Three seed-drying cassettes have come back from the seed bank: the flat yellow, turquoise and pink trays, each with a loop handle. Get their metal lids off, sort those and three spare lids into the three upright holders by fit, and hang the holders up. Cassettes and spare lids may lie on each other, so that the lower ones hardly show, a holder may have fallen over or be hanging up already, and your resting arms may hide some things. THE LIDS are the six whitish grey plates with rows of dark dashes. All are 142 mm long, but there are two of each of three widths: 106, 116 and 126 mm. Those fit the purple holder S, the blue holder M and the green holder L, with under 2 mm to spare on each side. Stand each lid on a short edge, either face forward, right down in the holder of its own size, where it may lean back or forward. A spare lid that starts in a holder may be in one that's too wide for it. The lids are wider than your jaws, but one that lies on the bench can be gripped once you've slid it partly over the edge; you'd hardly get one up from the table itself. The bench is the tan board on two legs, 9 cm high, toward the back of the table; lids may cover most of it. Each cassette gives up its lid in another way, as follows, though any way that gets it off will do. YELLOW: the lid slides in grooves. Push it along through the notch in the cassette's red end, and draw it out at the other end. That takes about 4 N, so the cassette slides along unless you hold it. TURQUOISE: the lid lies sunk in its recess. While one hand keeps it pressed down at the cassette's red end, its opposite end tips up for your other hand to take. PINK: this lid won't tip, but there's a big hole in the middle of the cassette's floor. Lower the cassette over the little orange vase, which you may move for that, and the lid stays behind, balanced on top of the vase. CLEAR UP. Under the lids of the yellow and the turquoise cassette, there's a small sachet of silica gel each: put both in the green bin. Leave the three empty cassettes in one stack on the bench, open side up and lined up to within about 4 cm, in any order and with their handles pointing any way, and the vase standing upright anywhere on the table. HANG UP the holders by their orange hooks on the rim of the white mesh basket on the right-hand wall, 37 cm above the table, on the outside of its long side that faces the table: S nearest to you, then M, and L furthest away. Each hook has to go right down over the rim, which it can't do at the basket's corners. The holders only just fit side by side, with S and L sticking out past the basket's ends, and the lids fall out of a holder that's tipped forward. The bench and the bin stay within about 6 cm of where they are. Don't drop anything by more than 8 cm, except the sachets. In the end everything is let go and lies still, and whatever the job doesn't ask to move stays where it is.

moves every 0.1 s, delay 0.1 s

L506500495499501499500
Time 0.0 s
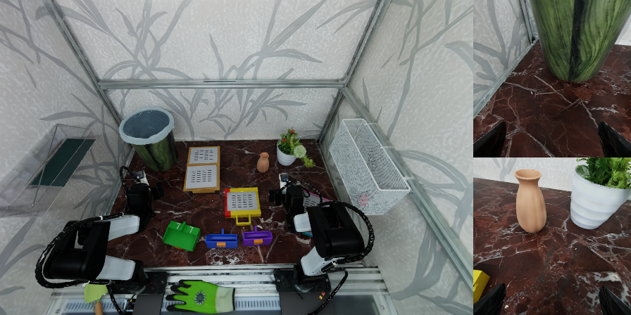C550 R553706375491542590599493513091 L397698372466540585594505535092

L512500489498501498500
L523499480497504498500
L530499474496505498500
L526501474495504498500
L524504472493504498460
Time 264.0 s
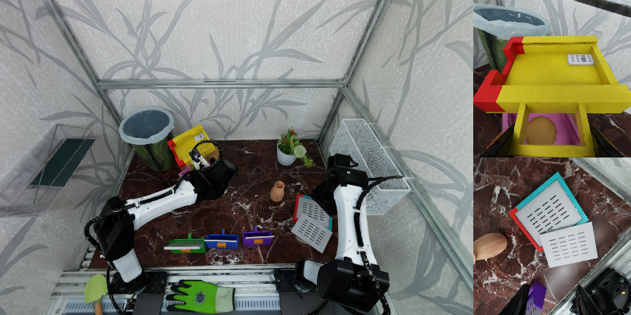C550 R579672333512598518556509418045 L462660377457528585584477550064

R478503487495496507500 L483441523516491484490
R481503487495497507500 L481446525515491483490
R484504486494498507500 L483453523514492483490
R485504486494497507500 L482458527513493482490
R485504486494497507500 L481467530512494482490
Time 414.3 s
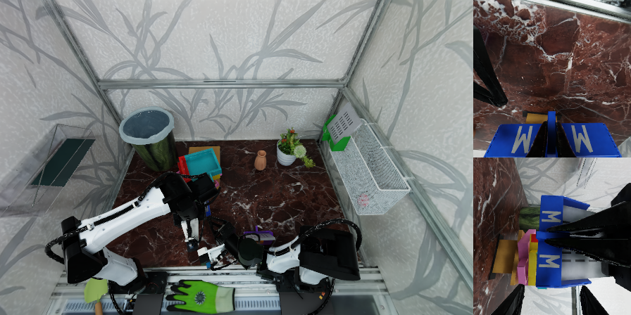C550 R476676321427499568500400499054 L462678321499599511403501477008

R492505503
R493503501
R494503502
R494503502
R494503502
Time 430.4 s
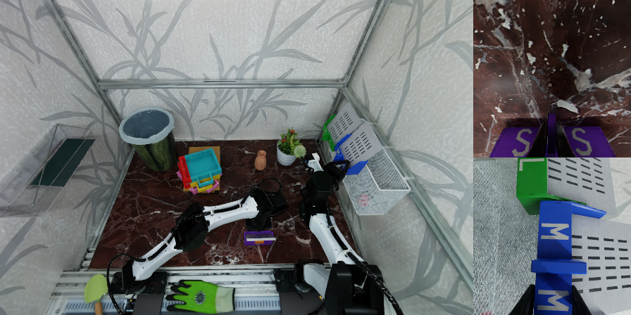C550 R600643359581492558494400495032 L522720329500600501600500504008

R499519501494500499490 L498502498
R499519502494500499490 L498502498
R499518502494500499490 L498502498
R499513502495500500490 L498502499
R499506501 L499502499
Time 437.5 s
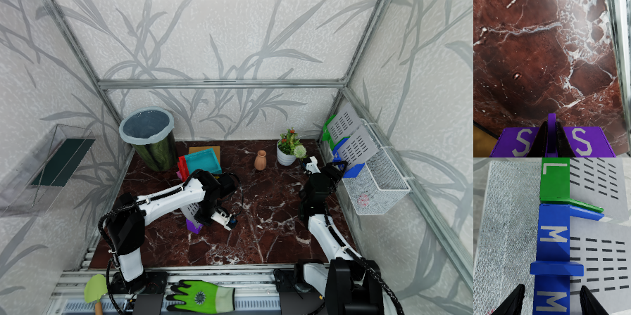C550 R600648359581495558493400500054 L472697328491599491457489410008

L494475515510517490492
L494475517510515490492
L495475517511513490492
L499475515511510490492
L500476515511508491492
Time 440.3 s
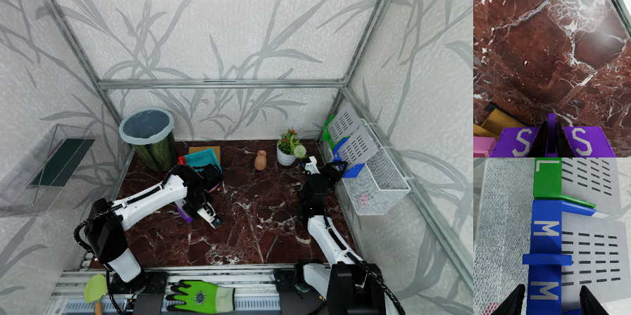C550 R597646357582493557493400499054 L466690333500600501434501425008

R465515496499485499500
R464518503499480498500
R462519507499477498500
R459520511499475498500
R456520514499474498500
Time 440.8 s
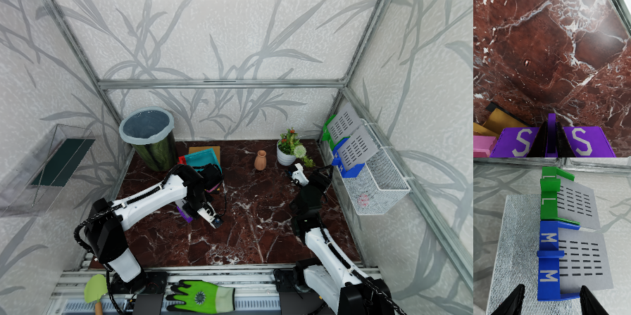C550 R584649356569492572492400496054 L466690333500600501434501425008

R454521515499473499500
R452521516499472500500
R451520515500472500500
R450520514500472501500
R463517510500479501500
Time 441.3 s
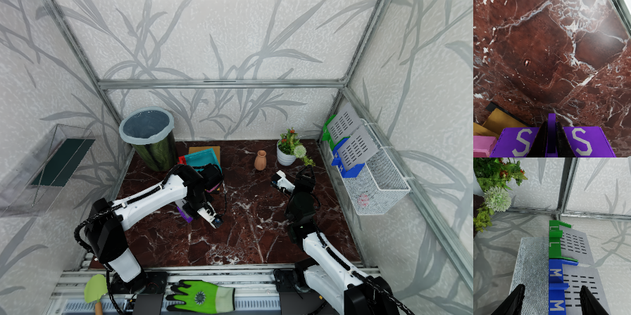C550 R568654361542493590491400496054 L466690333500600501434501425008

R462517508499479501500
R459516508500478501500
R451520508499474501500
R448522508498472501500
R448520504498472501500
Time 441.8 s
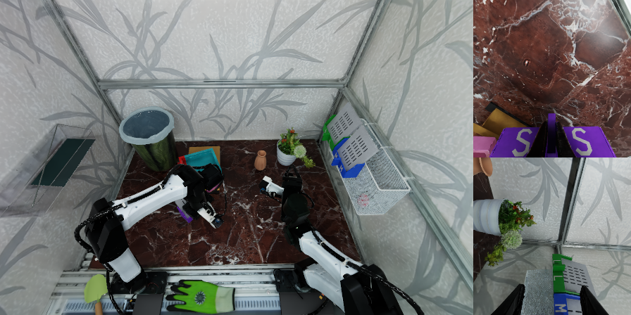C550 R553659365517495598491400496054 L466690333500600501434501425008

R448518502499472502500
R447519499499471502500
R448520497499471502500
R449520493499471502500
R449518490500471502500
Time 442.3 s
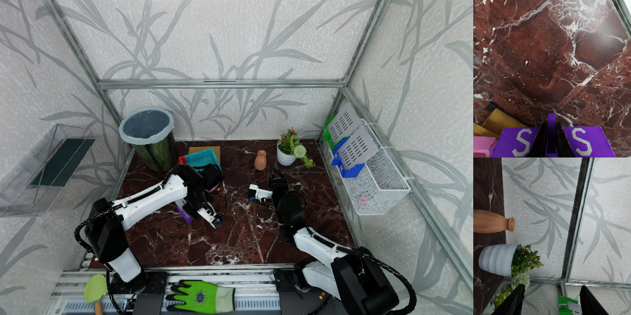C550 R535666367484499599492400498054 L466690333500600501434501425008

R451518486500471502500
R452518484500471502500
R455518480500471502500
R456518477500471502500
R458518473500471502500
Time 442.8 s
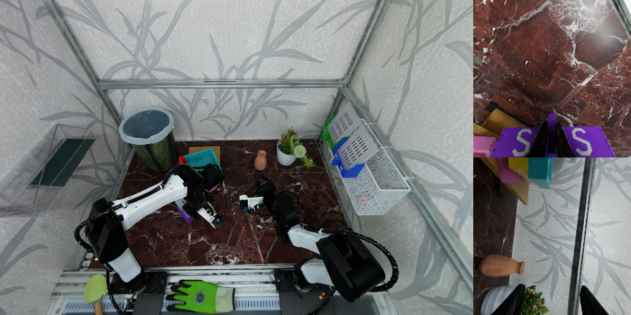C550 R519673365453502588492400498054 L466690333500600501434501425008

R459518470500471502500
R461518468499471502500
R462517466499471502500
R463516465499471503500
R464516464499471503500
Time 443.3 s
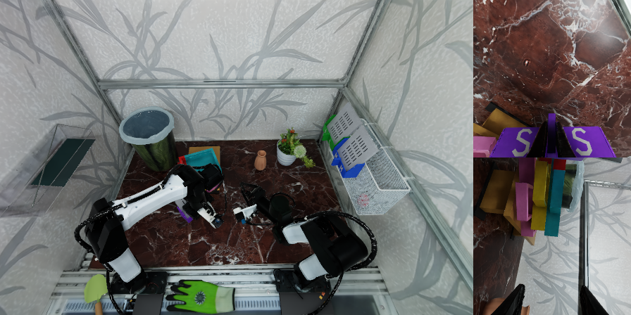C550 R506680358430504571493400498054 L466690333500600501434501425008

R463515465499472503500
R462511466499472503500
R460507469500472504500
R462504473500473504500
R473504479499480503500
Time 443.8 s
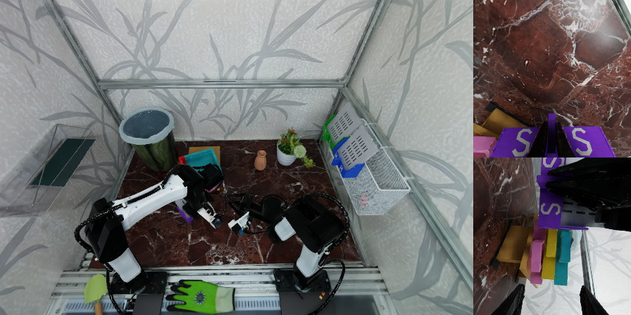C550 R491687347409504541495400499054 L466690333500600501434501425008

R476505482498483503500
R479506484497485502500
R478509486496486501500
R481508488496488501500
R487509489496491500500
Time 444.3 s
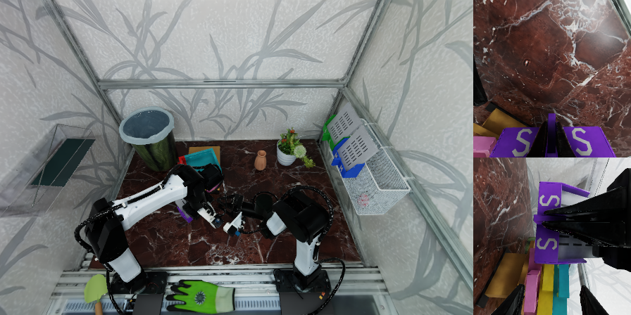C550 R482688344403502524498400498054 L466690333500600501434501425008

R490509491496493500500
R491509492497494500500
R490509494497494500500
R489509495497494500500
R490508495497494500500
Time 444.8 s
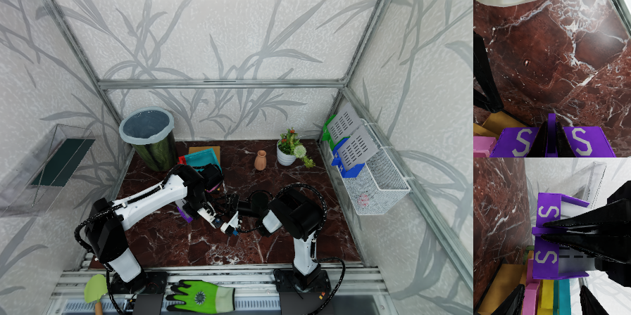C550 R477688343401500516499400498054 L466690333500600501434501425008

R491509494497494499500
R494509493496495499500
R496510493496497499500
R498512493495497498500
R498513494495498498500
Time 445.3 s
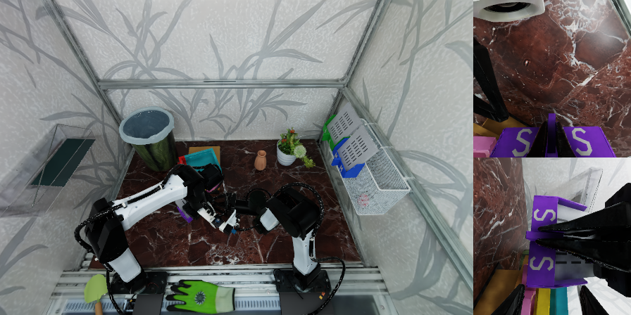C550 R475687343401499513501400496054 L466690333500600501434501425008

R499512495496498498500
R499512495496498498500
R499510495496498499500
R499506496
R500503497
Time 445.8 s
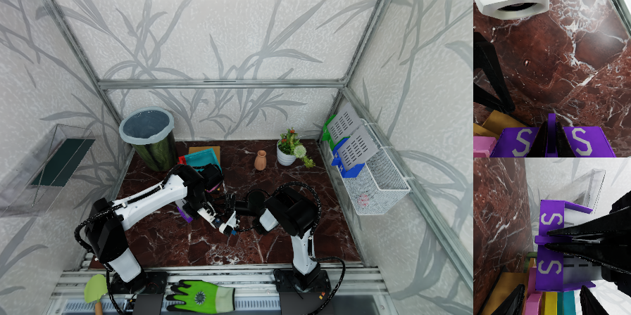C550 R474690342401501511499400500054 L466690333500600501434501425008

hold
hold
hold
hold
hold
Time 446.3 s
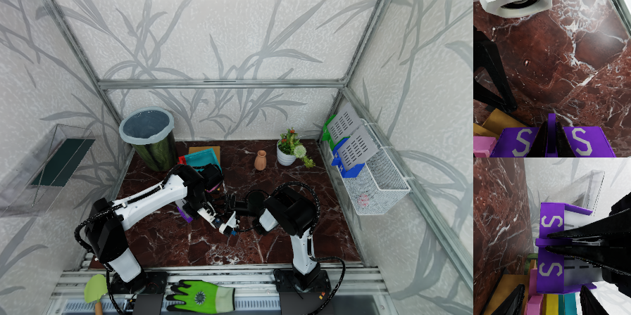C550 R474690342401500510500400500054 L466690333500600501434501425008

R501502499
R501502500
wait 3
R498501502500501499500
R495501504500502499500
R489501506
R484501507
R485501508500503499500
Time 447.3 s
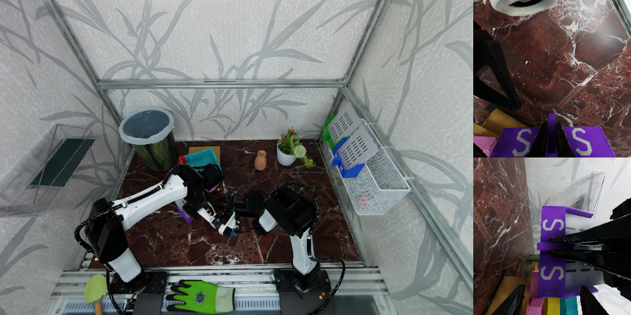C550 R473690341400501510499400501054 L466690333500600501434501425008

R487500509500503499500
R489501509500503499500
R488500509501503499500
R488500509
R490500508
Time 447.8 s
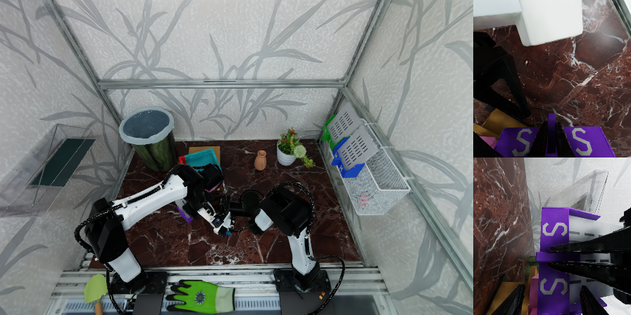C550 R469691342401501510499400501054 L466690333500600501434501425008

R491499507
R490499505501501500500
R491498505
R493498505
R496497506501501500464
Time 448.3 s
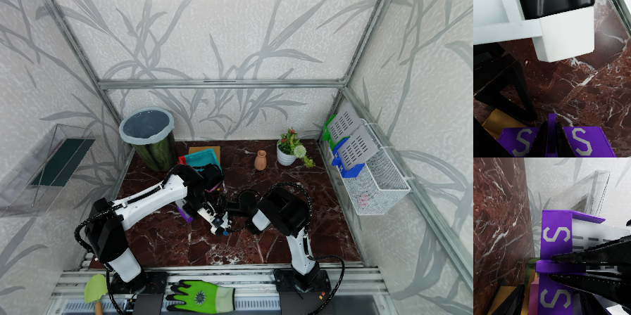C550 R466691342400501510499400501054 L466690333500600501434501425008

R497497506501501500464
R497497506501501500482
R497499506500502499487
R497499506500502499487
R498500505500502499487
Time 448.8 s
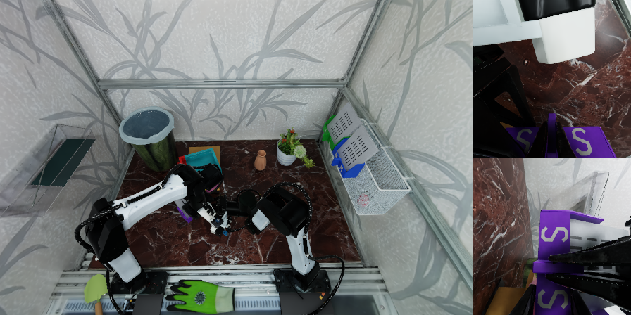C550 R466690342400501509499400500032 L466690333500600500435500424008

R499500504
R499500503
R499499503
R500500503
R500500503
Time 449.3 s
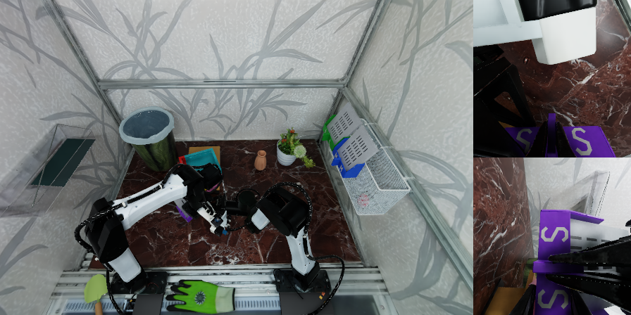C550 R465690342400501509499400500032 L465690334499600501435500424008

R500500502
R500500502
R500500502 L501500499
R500500502 L502500499
L502500499
L502500498
L502500498
